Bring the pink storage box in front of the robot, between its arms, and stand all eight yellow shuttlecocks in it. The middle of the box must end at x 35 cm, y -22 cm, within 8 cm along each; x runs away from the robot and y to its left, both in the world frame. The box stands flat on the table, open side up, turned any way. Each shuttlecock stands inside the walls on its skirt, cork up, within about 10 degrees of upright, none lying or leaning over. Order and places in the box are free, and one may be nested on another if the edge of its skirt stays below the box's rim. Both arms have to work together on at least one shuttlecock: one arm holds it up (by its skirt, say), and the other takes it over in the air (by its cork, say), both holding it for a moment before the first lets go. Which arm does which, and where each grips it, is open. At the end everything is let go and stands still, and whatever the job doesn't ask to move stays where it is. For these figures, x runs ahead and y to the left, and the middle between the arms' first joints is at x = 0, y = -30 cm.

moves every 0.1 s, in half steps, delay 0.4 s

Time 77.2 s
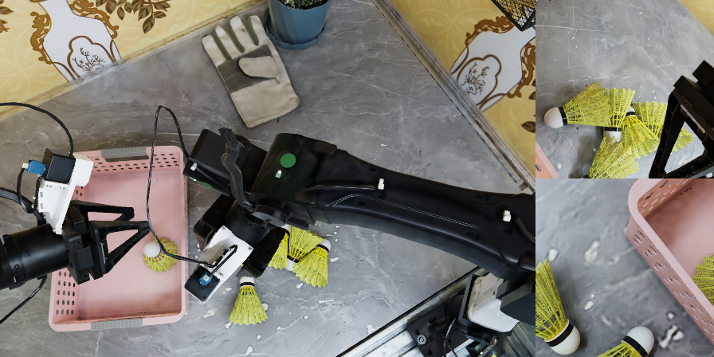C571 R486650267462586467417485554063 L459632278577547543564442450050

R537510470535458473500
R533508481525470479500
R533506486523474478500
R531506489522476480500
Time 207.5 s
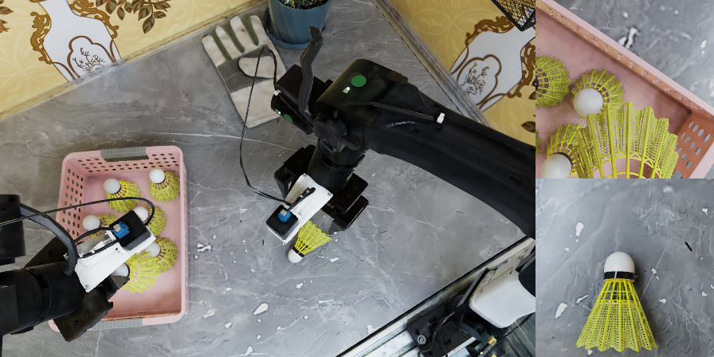C571 R519653286483593468424508564082 L453637260527593525562503422025

R516492504519502499500 L483518484484502509500
R516494504519500499500 L483518484482502508500
R512494504518500501500 L487518486483502507500
R505494503514500503500 L491514488486502504500
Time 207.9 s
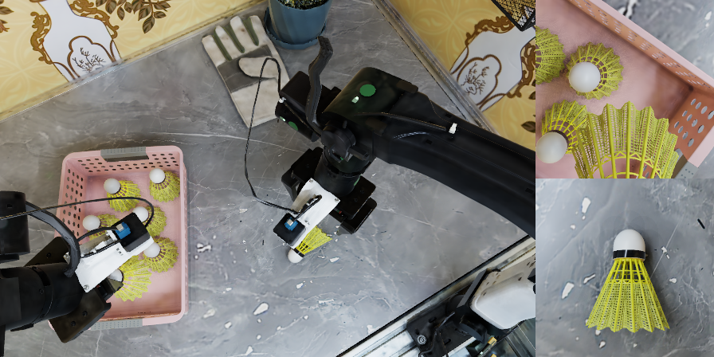C571 R523653286487596475423507564082 L450639259522596519562502422025

R500492504512502504500 L495508488490502502500
R497492505511502506500 L498506492493502501500
R497492505509502505500 L498504492493504501500
R495492504509500505500 L499504493493504501500
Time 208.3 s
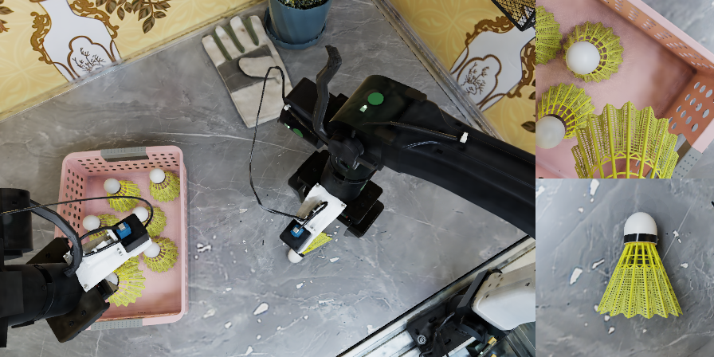C571 R525654285490597479423506564082 L448641258518597515563501422025

R496490503508500506500 L499504493494502499500
R496494503504500505500 L500504496
L500502496
hold
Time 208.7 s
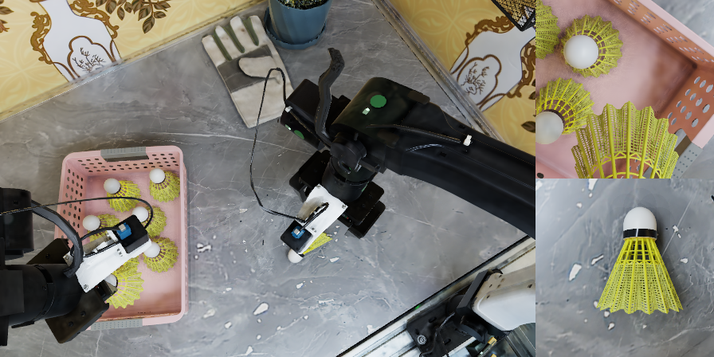C571 R525654286490598480424505564082 L448641257517597514563500422025

hold
hold
hold
hold
